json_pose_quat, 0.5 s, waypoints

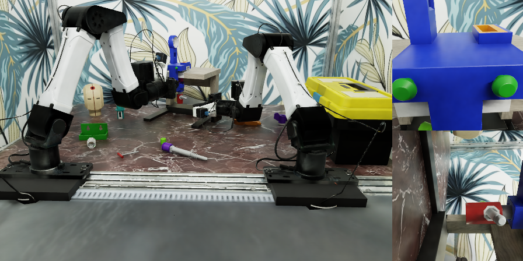R 480 -29 62, 45 89 -5, 5 3 100, 0. L 458 53 148, 91 -40 2, -40 -92 0, 26. Camera -658 -73 354, 95 4 -32, 4 -100 0
{"right": {"position": [0.480, -0.029, 0.062], "rotation": [0.149, 0.177, 0.702, 0.673], "gripper": 0.000}, "left": {"position": [0.458, 0.053, 0.148], "rotation": [0.146, 0.685, -0.145, 0.699], "gripper": 0.026}}

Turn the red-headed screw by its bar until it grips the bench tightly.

{"right": {"position": [0.447, -0.007, 0.088], "rotation": [0.163, 0.159, 0.695, 0.682]}, "left": {"rotation": [0.144, 0.690, -0.143, 0.694], "gripper": 0.000}}
